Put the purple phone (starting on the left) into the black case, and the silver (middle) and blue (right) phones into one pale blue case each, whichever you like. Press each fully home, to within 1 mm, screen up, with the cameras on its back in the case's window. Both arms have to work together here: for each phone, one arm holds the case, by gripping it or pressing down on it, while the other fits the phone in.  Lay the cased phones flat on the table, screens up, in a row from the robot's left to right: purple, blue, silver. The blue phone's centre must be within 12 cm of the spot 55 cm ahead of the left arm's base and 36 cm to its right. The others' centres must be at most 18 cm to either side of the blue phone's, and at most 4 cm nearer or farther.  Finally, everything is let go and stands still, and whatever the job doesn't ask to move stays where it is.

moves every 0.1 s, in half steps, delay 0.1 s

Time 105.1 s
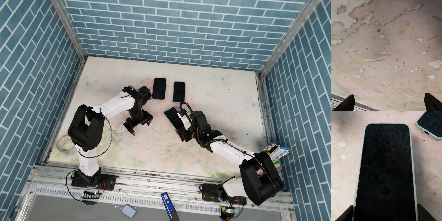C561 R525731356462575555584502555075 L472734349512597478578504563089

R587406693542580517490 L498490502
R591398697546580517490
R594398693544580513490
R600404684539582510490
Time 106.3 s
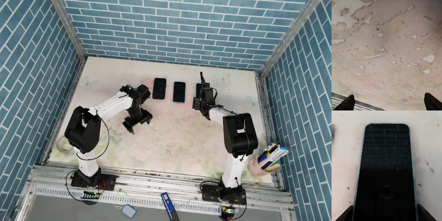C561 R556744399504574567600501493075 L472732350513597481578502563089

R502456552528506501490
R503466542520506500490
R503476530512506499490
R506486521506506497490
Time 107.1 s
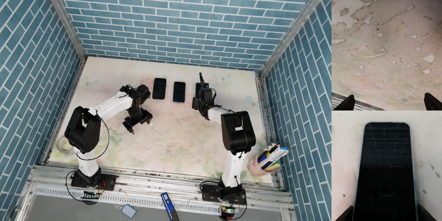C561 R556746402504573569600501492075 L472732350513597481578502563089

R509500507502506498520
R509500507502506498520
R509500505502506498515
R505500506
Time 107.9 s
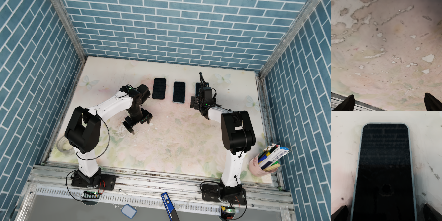C561 R556746402505573569600501491093 L472732350514597481578502563089

R500446466
R498420448
R497394436
R494368446510500499500
R493356460518502502500
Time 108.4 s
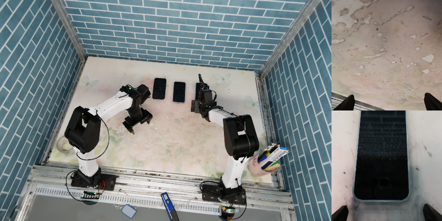C561 R556743393507578562600498491093 L472732350514597481578502563089

R494358466520504502500
R497386472518504502500
R498410480516504502500
R501430494516504502500
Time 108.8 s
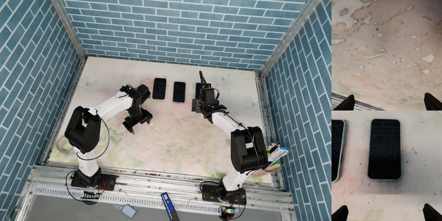C561 R555729386507577563600498492093 L472732350513597481578502563089

R502440502517504504500
R499440508521502504500
R500436514523502505500
R498434516525502505500
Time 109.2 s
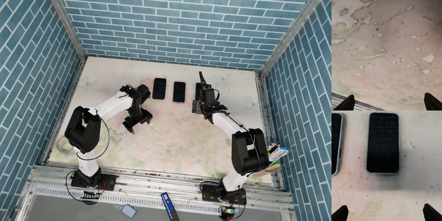C561 R555729384508579560600497492093 L472732350513597481578502563089

R498432518525502505500
R498436518523502505500
R498450518521502504500
R498470514512502503500
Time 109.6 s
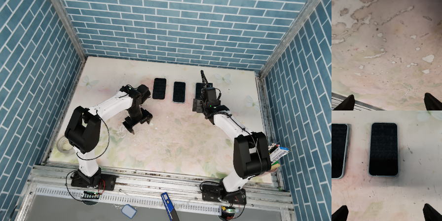C561 R555724385507576565600499491093 L472732350513597481578502563089

R499490508506502501500
hold
hold
hold
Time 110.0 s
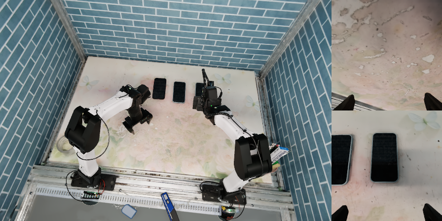C561 R555721386507573569599500490093 L472732350513597481578502563089

hold
R500504498
hold
hold
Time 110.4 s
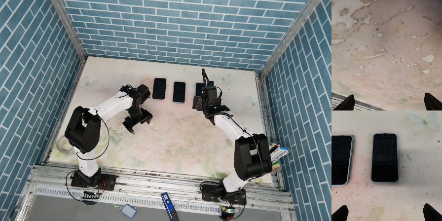C561 R555721386507572569599500490093 L472732350513597481578502563089

hold
hold
hold
hold
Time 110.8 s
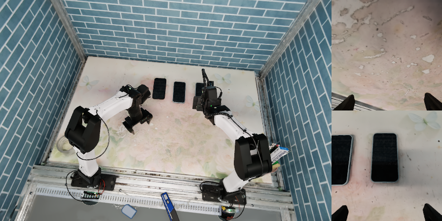C561 R555721386507572569599500490093 L472732350513597481578502563089

hold
hold
hold
hold
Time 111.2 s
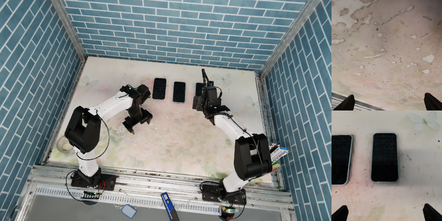C561 R555721386507572569599500490093 L472732350513597481578502563089

done
